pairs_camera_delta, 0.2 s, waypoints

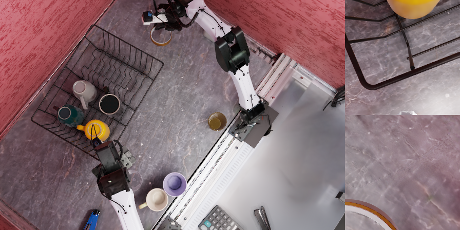R -61 -354 1324, -59 25 77, -28 -96 10, 10. L -212 164 1170, -24 -9 97, 78 -60 14, 94. Camera 1352, 0 -15 -99

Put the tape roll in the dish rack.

R: position x=-8 y=-9 z=-46 rotation rx=-0.7 ry=-1.0 rz=+6.0 grip=-10 | L: position x=+23 y=+23 z=-5 rotation rx=-1.6 ry=+3.3 rz=+4.6 grip=+1
